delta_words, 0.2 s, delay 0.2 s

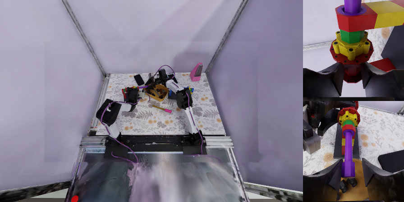R -67 835 653, -97 18 -15, -18 -13 98, 42. L -224 833 616, -17 27 95, 6 96 -26, 34. Camera 958, -2 86 51, 100 2 0

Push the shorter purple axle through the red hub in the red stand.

R right 19 up 1 near 3 tipnear 4 ccw 1 tipleft 3 open 1 L right 0 close 34
